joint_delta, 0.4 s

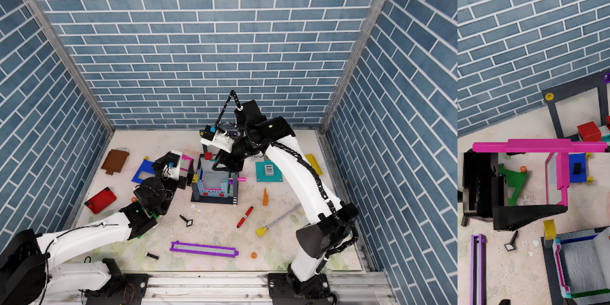R joints 29 97 111 -75 -35 -39, 289 -42 317, 9 69 -71, 98 -20 -8, 37. L joints -47 72 37 34 -35 14, 335 90 275, 98 -21 -2, -20 -94 -26, 81. Camera -120 -86 875, 63 1 -78, 0 -100 -2

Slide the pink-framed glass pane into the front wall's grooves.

R500500500500500500501 L464555495594466522459
